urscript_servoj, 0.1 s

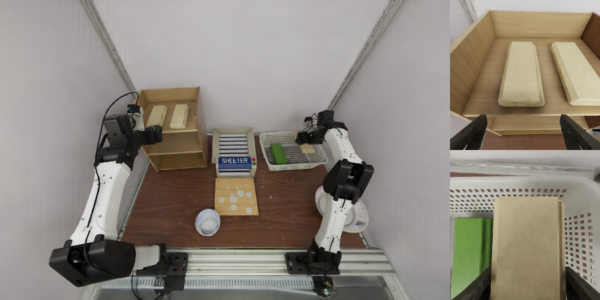R joints -13 131 127 -55 -7 -13, 561 -407 149, 51 2 -86, 4 -100 0, 70. L joints 9 81 86 -30 6 2, 437 364 360, 91 5 -42, 6 -100 0, 87. Camera -42 39 795, 64 1 -77, 0 -100 -1
servoj([-0.2244, 2.2931, 2.2246, -0.9666, -0.1274, -0.2215]) # right
rq_move(57) # right
servoj([0.1636, 1.4177, 1.5003, -0.5175, 0.1021, 0.0433]) # left
rq_move(9) # left

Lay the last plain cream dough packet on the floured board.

servoj([-0.2118, 2.2733, 2.2780, -1.0378, -0.1170, -0.2046]) # right
rq_move(76) # right
rq_move(7) # left
